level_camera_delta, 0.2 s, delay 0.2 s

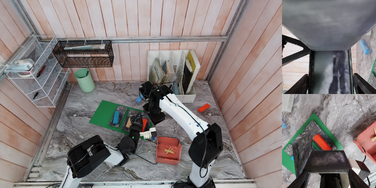R 45 701 410, -5 99 16, 49 17 -85, 65. L -27 737 430, 25 -14 96, -8 98 16, 75. Camera 889, -2 78 63, 100 2 0

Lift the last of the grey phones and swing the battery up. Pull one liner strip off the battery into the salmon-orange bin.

R498494499501501503501 L500500500500500500483
